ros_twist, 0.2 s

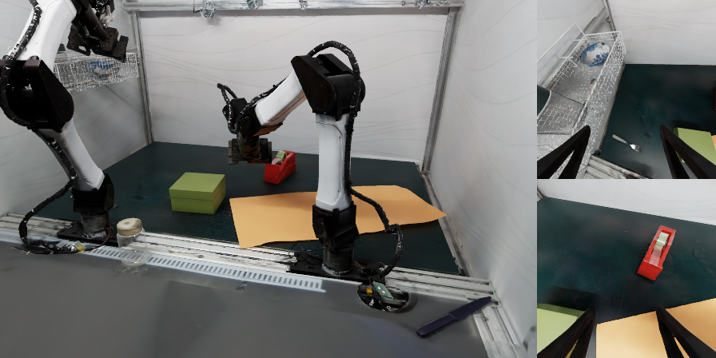R 320 -12 120, 76 19 -62, 25 -97 1, 78. L 232 367 419, 76 29 -58, 21 -96 -20, 94. Camera -679 -314 495, 89 22 -39, 24 -97 0

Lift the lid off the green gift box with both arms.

right_twist: {linear: {x: -0.156, y: 0.020, z: -0.097}, angular: {x: 0.03, y: -0.09, z: 1.19}}
right_gripper: {position: 0.041}
left_twist: {linear: {x: 0.024, y: -0.079, z: -0.218}, angular: {x: 0.07, y: 0.20, z: -1.06}}
left_gripper: {position: 0.069}
